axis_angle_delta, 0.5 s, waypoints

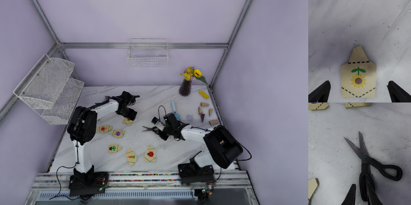R 244 -112 46, 37 51 -77, 81 -59 0, 16. L 391 84 44, 24 -14 -96, -49 -87 0, 88. Camera -179 -38 904, 62 -6 -79, -10 -100 0

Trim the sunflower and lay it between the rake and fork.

right position: 0.3 0.3 -2.9; rotation: 0.03 0.04 1.00 6.0; gripper: 1.5
left position: 0.7 -0.2 -2.6; rotation: -0.44 -0.88 0.19 0.5; gripper: 8.8
